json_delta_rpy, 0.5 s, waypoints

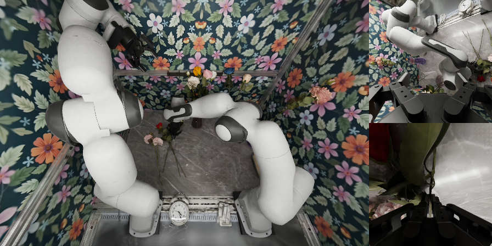R 445 170 41, -39 14 -91, -34 -94 0, 5. L 492 240 604, -31 -64 -70, 0 74 -68, 85. Camera -91 84 916, 61 0 -79, 0 -100 0

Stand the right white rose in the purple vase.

{"right": {"position": {"x": -15.5, "y": 19.0, "z": 108.0}, "rotation": {"roll": -5.2, "pitch": -15.6, "yaw": 7.3}, "grip": 0.00}, "left": {"position": {"x": -0.1, "y": 0.0, "z": 0.0}, "rotation": {"roll": -0.1, "pitch": 0.0, "yaw": 0.0}}}
